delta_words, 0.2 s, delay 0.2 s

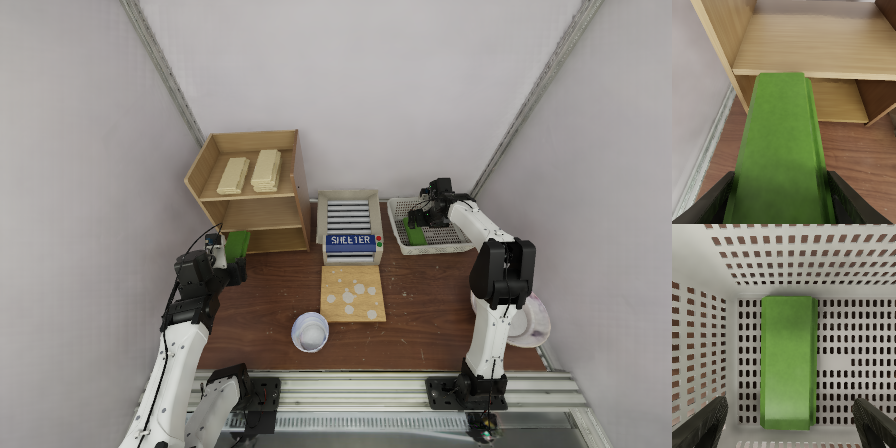R 328 689 574, -2 90 44, 100 0 4, 89. L -325 596 351, -10 56 82, 99 1 11, 70. Camera 795, -1 77 64, 100 1 0

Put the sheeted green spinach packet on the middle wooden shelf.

R right 0 open 1 L right 8 up 26 away 10 tipaway 6 cw 3 close 7
